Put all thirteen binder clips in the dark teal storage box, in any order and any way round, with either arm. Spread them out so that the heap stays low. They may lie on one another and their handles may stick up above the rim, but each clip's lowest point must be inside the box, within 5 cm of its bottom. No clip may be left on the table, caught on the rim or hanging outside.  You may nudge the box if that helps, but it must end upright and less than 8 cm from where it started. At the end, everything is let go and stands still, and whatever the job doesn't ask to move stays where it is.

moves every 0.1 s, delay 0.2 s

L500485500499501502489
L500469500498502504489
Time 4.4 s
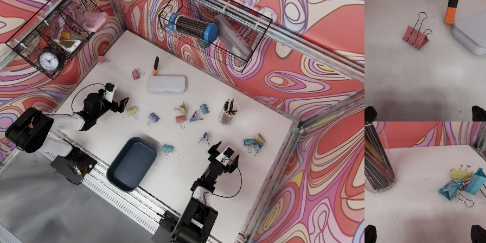C573 R555742290560533573578499437094 L419749365545548575585501448093

L502456504495506509493
L503454508493509514500
L505478513487512520500
L505502512482514524500
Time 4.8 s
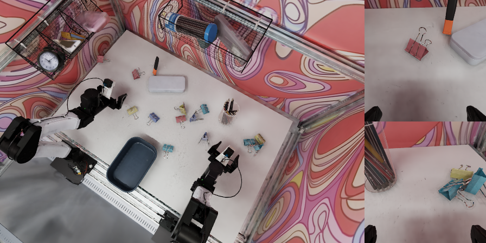C573 R555742290560533573578499437094 L420734368546549575584505446082

L507523514479515525500
L507532514480515525500
L508530517482516523500
L508524519483516522500
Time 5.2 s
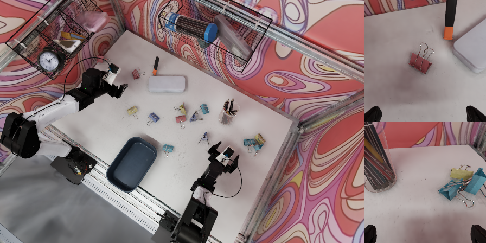C573 R555742290560533573578499437094 L423732376542565564577513437082

L508514521485515520500
L506508517487513517500
L503507510488512515500
L498508501490508511500
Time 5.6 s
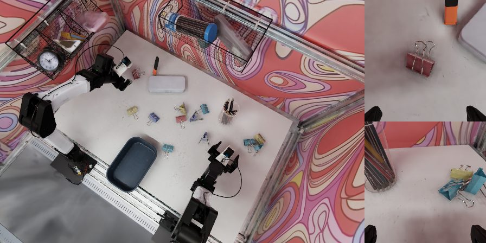C573 R555742290560533573578499437094 L427738386534581548564517426082

L497508500491507510500
L497507500492506509500
L499504505493505508500
L498503505494504507500
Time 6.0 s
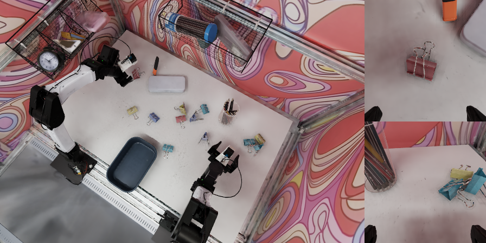C573 R555742290560533573578499437094 L429739390528588538555518419082

L498504504494504507500
L497504504494504507500
L497504504494504507500
L497504502495503506500
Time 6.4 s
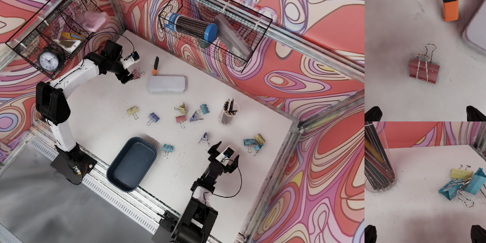C573 R555742290560533573578499437094 L430739392525590535552518416082

L495504499496502505500
L495504497496501504500
L496503497497500503500
L497502499498500502500
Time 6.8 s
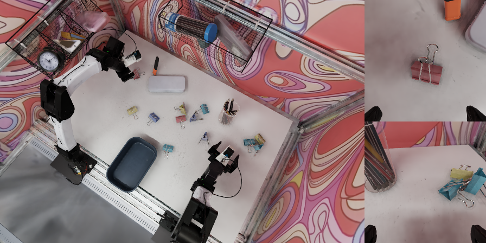C573 R555742290560533573578499437094 L430739394523592532549518415082

L498502499
L498502499
hold
hold
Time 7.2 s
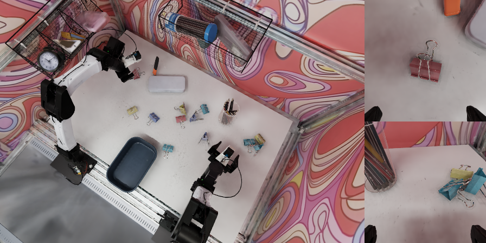C573 R555742290560533573578499437094 L430739393521593531548517414082

hold
hold
hold
hold
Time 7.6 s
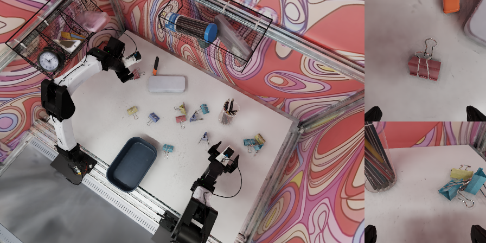C573 R555742290560533573578499437094 L429740393521593530548517414082

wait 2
L503512507498503497500
L504524513497505495500
L505524511497505495500
L509524508496506493500
L515518506498507492500
L518516507498507491500
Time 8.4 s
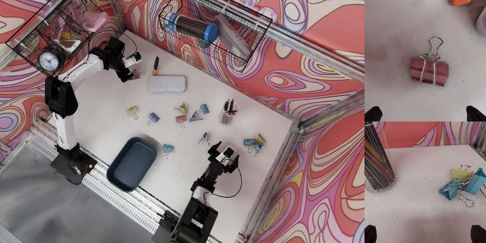C573 R555742290560533573578499437094 L428747396522594526547513413082

L514511506499505492500
L512508505500504494500
L511505504501503495500
L512506504501503495500
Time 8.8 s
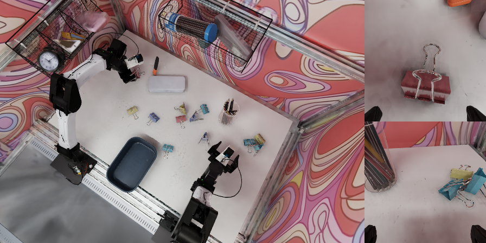C573 R555742290560533573578499437094 L430753397527594521543508410082

L512508503500502496500
L511508503500502496500
L511507503500502496500
L511506502500502496500
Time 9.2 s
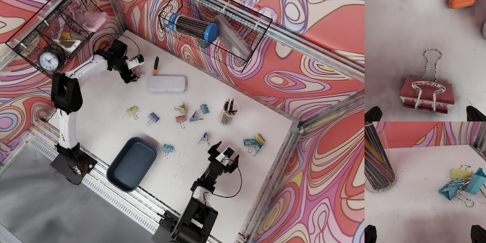C573 R555742290560533573578499437094 L431756398529593521542507410082

L511504502501502496500
L510502501501502496500
L509500500501502496500
L508500499500502497500
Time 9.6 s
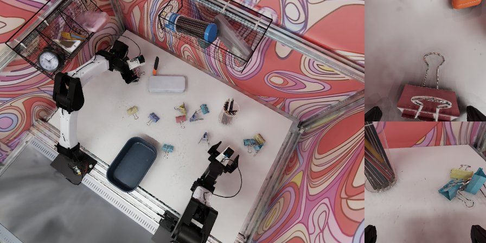C573 R555742290560533573578499437094 L432758399530593521542507410082

L508501498500502497500
L507501498499502497500
L506501498
L504502498
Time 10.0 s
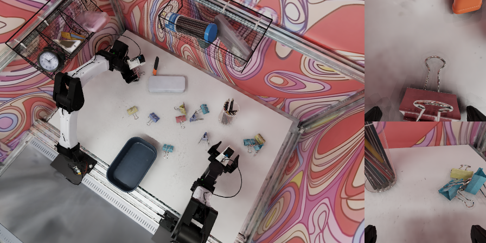C573 R555742290560533573578499437094 L433758400531593522542507409082

L502501499
L501500500500500500460
L500500500500500500460
L500500500500500501460
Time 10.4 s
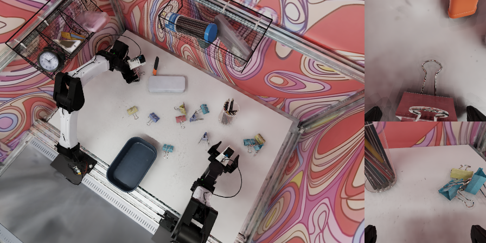C573 R555742290560533573578499437094 L434758399533592521541506409073

L499500500500500501460
L499500500500500501460
L499500500500500501460
hold
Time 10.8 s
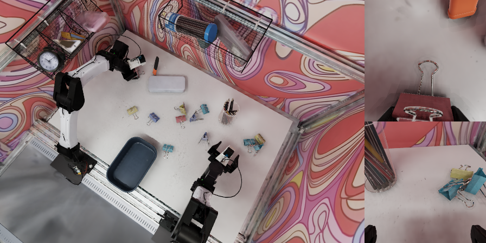C573 R555742290560533573578499437094 L434758399533592521541506409050

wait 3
L499480497501500500490
L500459494501500498490
L505447480503501497490
L510437467505502494490
L514443456506503493490
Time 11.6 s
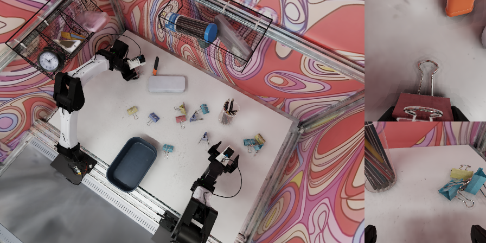C573 R555742290560533573578499437094 L434756398532593519541504409050

L516457452505502493490
L514474458503501494490
L513484460503499494490
L512483462504499494490
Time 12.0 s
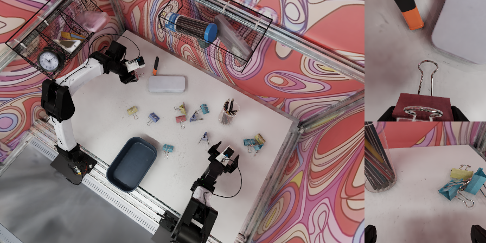C573 R555742290560533573578499437094 L438743383536591520536507407050

L512480464505499493490
L513476465506499493490
L512476465506498493490
L510480465505498494490
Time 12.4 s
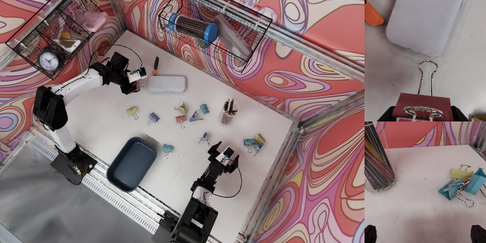C573 R555742290560533573578499437094 L441742370539590519533506406050

L509481464505498494490
L509483463504498494490
L507484464504497495490
L508483463504497495490
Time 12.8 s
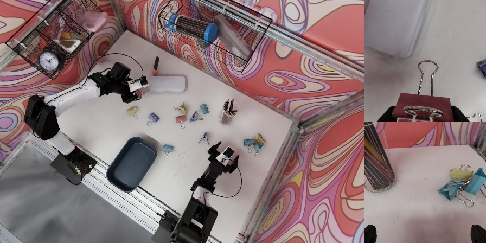C573 R555742290560533573578499437094 L444740358541589520531506405050

L507484463503497495490
L505485464503497496490
L504486463502497496490
L503488462502497497490
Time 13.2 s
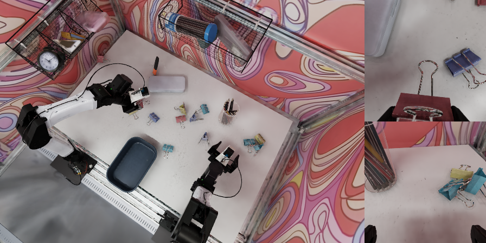C573 R555742290560533573578499437094 L447737345542588520529507405050

L501489462501497497490
L500490461500496498490
L497491460499496499490
L496493461499496500490
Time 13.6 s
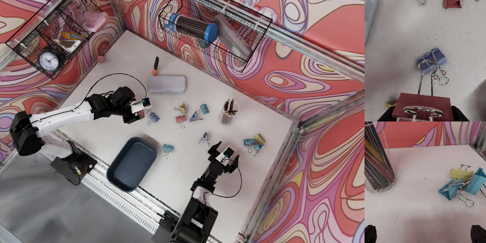C573 R555742290560533573578499437094 L450735332544588519526508404050

L494494460499496501490
L494495460498496501490
L493495462498496501490
L492495461498495501490
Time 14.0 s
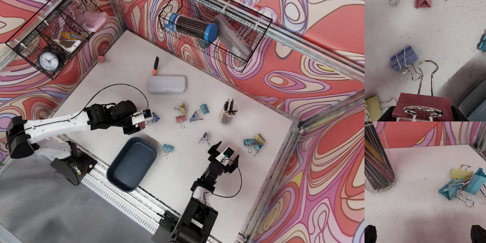C573 R555742290560533573578499437094 L452733318543589517524507403050

L491496461498495502490
L490496462498495502490
L490496463498495502490
L491494463498495502490
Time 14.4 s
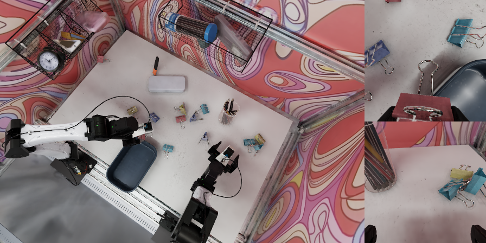C573 R555742290560533573578499437094 L452733303541590514521506402050

L493492465498495501490
L495497466497495501490
L497504467497494501490
L497509471497495501490
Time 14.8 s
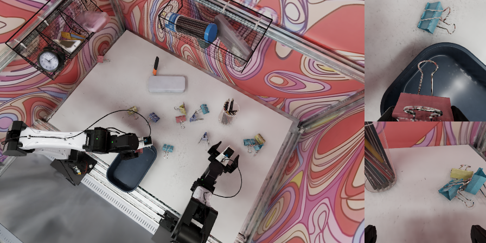C573 R555742290560533573578499437094 L450733289536593511518504402050

L497522484498495501490
L498531496498494501490
L498538502499495500490
L500529503499496499490
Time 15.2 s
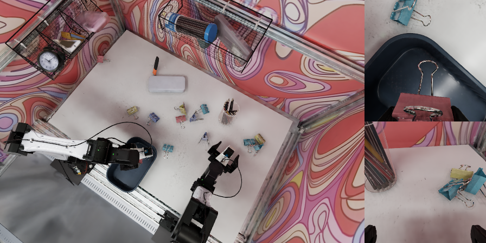C573 R555742290560533573578499437094 L450737279533594507518501402050

L503521503499497497490
L506516502499497495490
L504518502499497496490
L501518502499497497490
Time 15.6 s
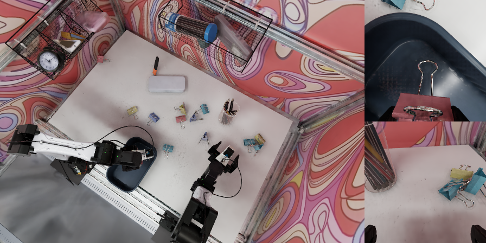C573 R555742290560533573578499437094 L449747279530595508519502402050

L502514502499497497490
L502511502499497497490
L502510502499497497490
L500511502499497497490
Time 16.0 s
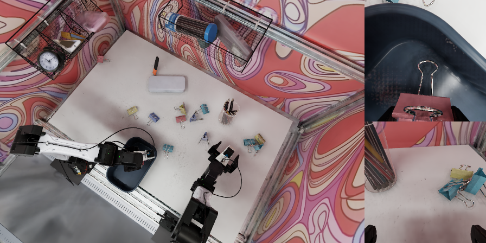C573 R555742290560533573578499437094 L449752279531595508519502402050

L499511502499497498490
L498510503499497498490
L499507502499497498490
L499504503499497498490
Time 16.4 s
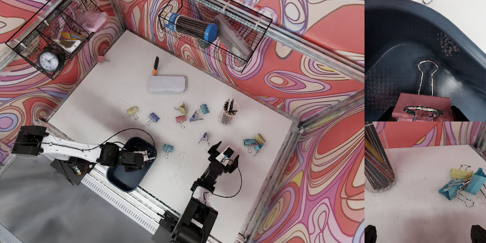C573 R555742290560533573578499437094 L450755279532594508519501402050

L499503503500497498490
L498502503500497499490
L497503503500497499490
L497503503500497499490
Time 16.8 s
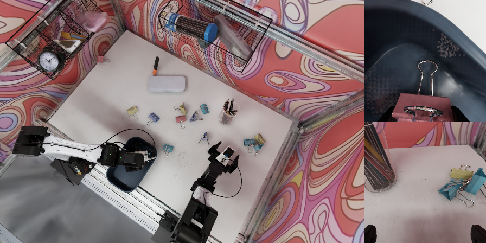C573 R555742290560533573578499437094 L450756279533594507519501402050

L497502503500497499514
L499499502500498499513
L499499502500499499511
L500498502
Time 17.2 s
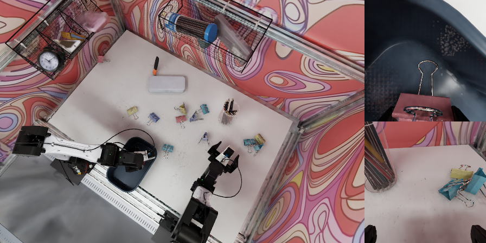C573 R555742290560533573578499437094 L449757279533594507521501402056

L500497501
L501496500
L501496500
L501498500
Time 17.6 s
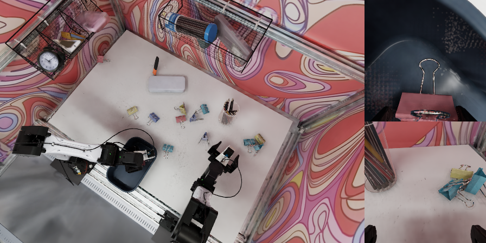C573 R555742290560533573578499437094 L449757280533594508522500402061

hold
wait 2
L500483500
L500466500
L505453505499499500500
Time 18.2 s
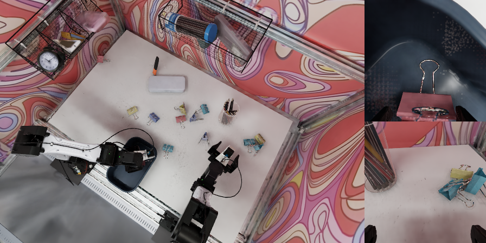C573 R555742290560533573578499437094 L449756280533594508522500402061

L509448510498498499500
L509461520497496501500
L507476525495496502500
L510488528494497502500
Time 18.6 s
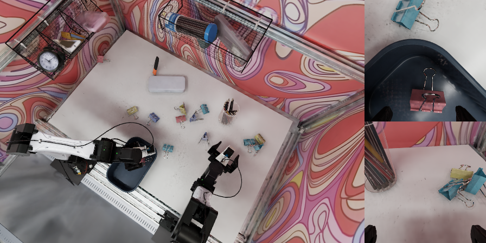C573 R555742290560533573578499437094 L453742282538592508525498403061

L515495527493498502500
L520500526493499501500
L522503526493500500500
L523504526493500499500
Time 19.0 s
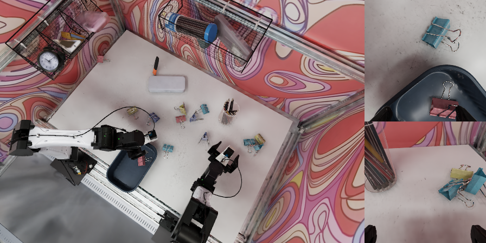C573 R555742290560533573578499437094 L457736294538592508534494406061

L527502527492500497500
L530500527492500496500
L531499528493499495500
L531499528493499495500
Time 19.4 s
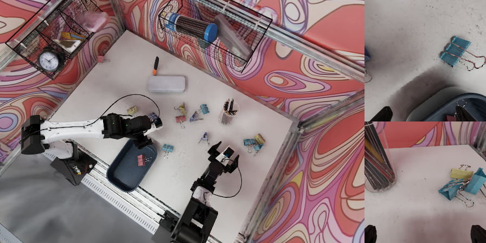C573 R555742290560533573578499437094 L462738305538593505540489409061

L531500528493499495500
L531500528492499495500
L530501528492499495500
L529501528492499496500
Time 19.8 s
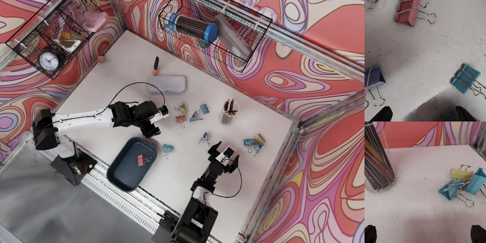C573 R555742290560533573578499437094 L470737316541591503545483412061

L528502528492499496500
L527503528492499497500
L525504527491498497500
L523504524491498498500
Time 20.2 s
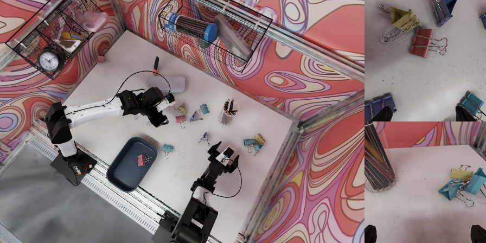C573 R555742290560533573578499437094 L479736328546589501549476416061

L519505520491499498500
L516506515492499499500
L510507506493500500500
L509508503493500500500
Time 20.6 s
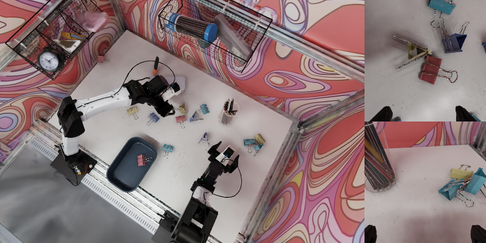C573 R555742290560533573578499437094 L486735339550587500551471419061

L509508503493500500500
L510508505493500500500
L509508506494500500500
L507508504494500500500
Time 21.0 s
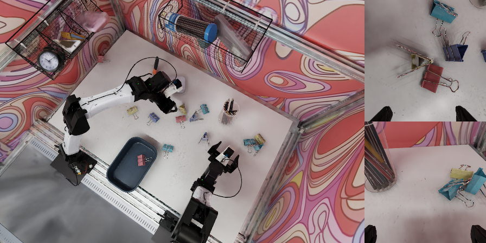C573 R555742290560533573578499437094 L488735342550586499552468421061

L507508503494500500500
L508508503494500500500
L508509503494500500500
L506509500494500501500
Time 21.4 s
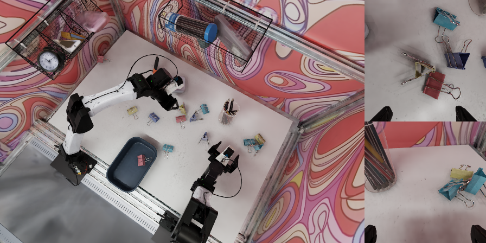C573 R555742290560533573578499437094 L490735345551586498553467422061

L504510498495501501500
L503509496495501501500
L503509496496501501500
L503509496496501500500
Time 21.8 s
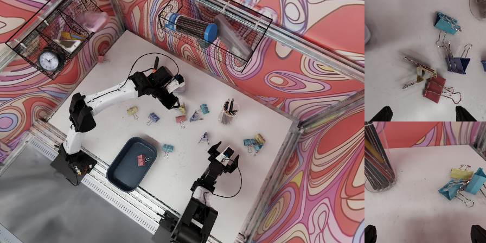C573 R555742290560533573578499437094 L491735346551586498554466423061

L503509496496501500500
L503508497496501500500
L502506498
L502502499
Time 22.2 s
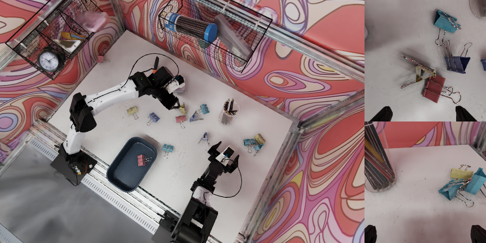C573 R555742290560533573578499437094 L491736346551586496553465423061

hold
L500497501
L499498501
hold
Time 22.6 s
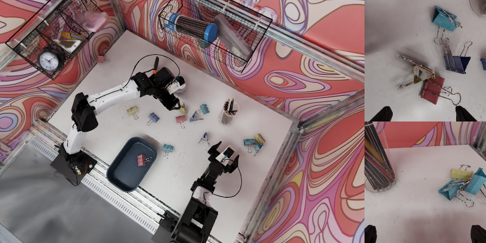C573 R555742290560533573578499437094 L492737345551586494553463424061

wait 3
L507508500
L514517500499501499500
L519525499
L520529498
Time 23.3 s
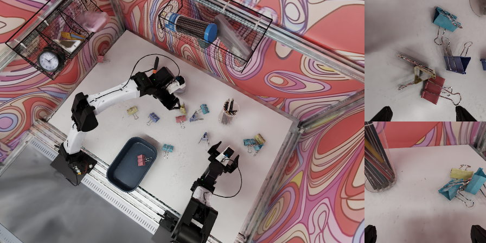C573 R555742290560533573578499437094 L492737346551586494553463424061

L518525497499500498500
L516512497500501497500
L516507497500501496500
L515507497501501497500
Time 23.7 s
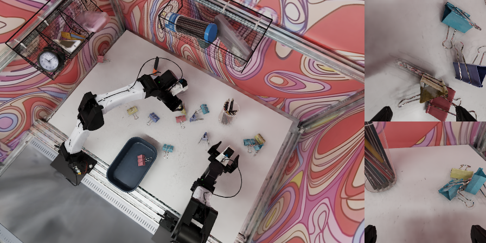C573 R555742290560533573578499437094 L495746346550586492554462425061

L514510497
L513511496
L513511496
L513509497
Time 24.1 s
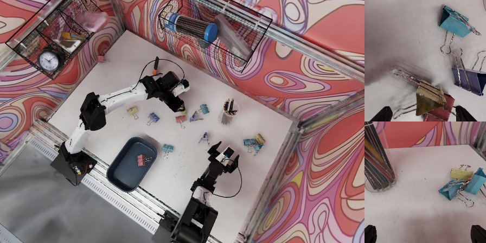C573 R555742290560533573578499437094 L497748346551586492554461425061

L512509498
L510507498
L509505498
L508504498
